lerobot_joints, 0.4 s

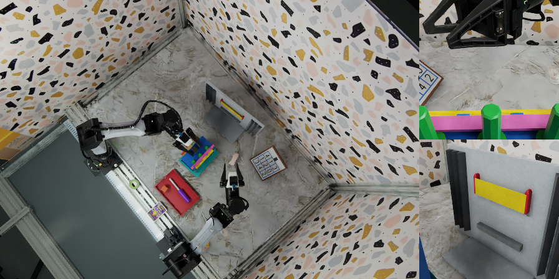R joints 1 91 47 35 -50 -6, 415 -167 235, 62 78 -9, 78 -62 0, 47. L joints -26 99 64 13 56 18, 345 -11 234, 12 -97 -21, -99 -12 0, 47. Camera 289 -169 1508, 10 12 -99, 76 -65 0
{"right_j1.pos": 1.4, "right_j2.pos": 90.8, "right_j3.pos": 47.2, "right_j4.pos": 34.9, "right_j5.pos": -50.0, "right_j6.pos": -5.7, "right_grip.pos": 50, "left_j1.pos": -25.7, "left_j2.pos": 98.9, "left_j3.pos": 64.1, "left_j4.pos": 12.6, "left_j5.pos": 56.1, "left_j6.pos": 17.8, "left_grip.pos": 51}

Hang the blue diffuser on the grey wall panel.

{"right_j1.pos": 1.4, "right_j2.pos": 90.8, "right_j3.pos": 47.2, "right_j4.pos": 34.9, "right_j5.pos": -50.0, "right_j6.pos": -5.7, "right_grip.pos": 51, "left_j1.pos": -25.7, "left_j2.pos": 99.0, "left_j3.pos": 64.2, "left_j4.pos": 12.5, "left_j5.pos": 56.2, "left_j6.pos": 17.9, "left_grip.pos": 0}
